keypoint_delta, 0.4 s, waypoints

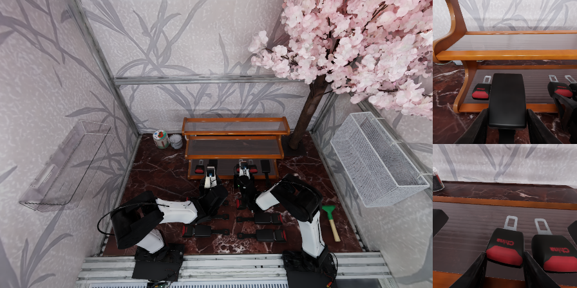R 121 862 509, -7 36 93, 100 -1 8, 47. L -32 776 431, 0 31 95, 100 1 0, 46. Camera 905, -1 77 63, 100 1 0

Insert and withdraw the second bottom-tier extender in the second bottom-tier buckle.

R497503507544493505453495498 L500501500453499500545500500
